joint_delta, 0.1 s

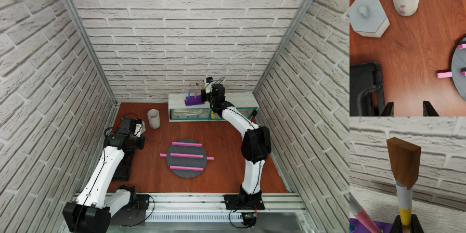R joints 17 117 101 -1 0 0, 596 -121 265, 91 28 -30, 29 -96 0, 8. L joints -8 62 61 -58 1 1, 261 259 192, 49 -9 -87, -18 -98 0, 34. Camera -117 65 879, 63 0 -78, 0 -100 0

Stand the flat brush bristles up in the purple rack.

R499500466536496500492 L500500500500500500501
